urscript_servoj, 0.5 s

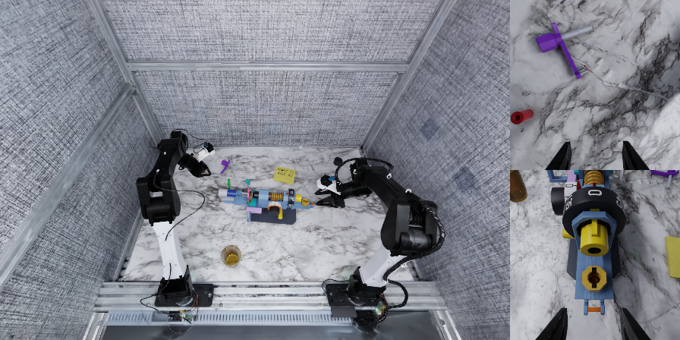R joints -6 100 72 -62 -53 -91, 320 -202 144, 8 79 -61, 100 -9 2, 44. L joints 7 127 113 -63 29 52, 483 280 116, 25 -46 -85, -76 -64 12, 43. Camera -132 55 878, 63 0 -78, 0 -100 0
servoj([-0.1061, 1.7432, 1.2559, -1.0887, -0.9260, -1.5904]) # right
rq_move(138) # right
servoj([0.1251, 2.2237, 1.9738, -1.1064, 0.5098, 0.9008]) # left
rq_move(139) # left

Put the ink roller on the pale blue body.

servoj([-0.1061, 1.7432, 1.2559, -1.0887, -0.9341, -1.5904]) # right
rq_move(137) # right
servoj([0.1341, 2.2781, 1.8694, -0.6825, 0.2608, 0.4651]) # left
rq_move(148) # left
